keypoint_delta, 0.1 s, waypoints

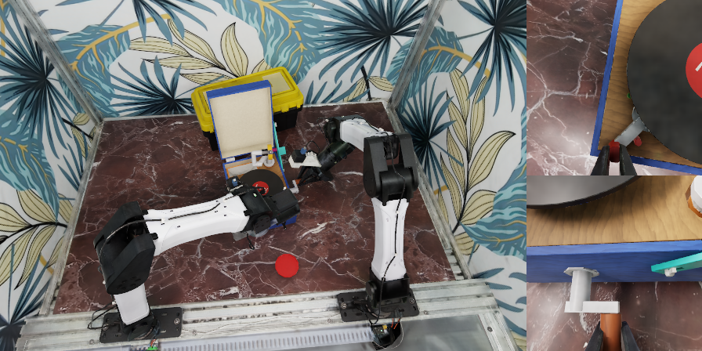R 109 830 522, -67 70 -26, -26 10 96, 15. L -63 772 364, -22 86 46, 90 0 43, 11. Camera 882, -1 84 55, 100 1 0

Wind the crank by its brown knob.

R502519508507513521515510493 L500514497486506484506504494
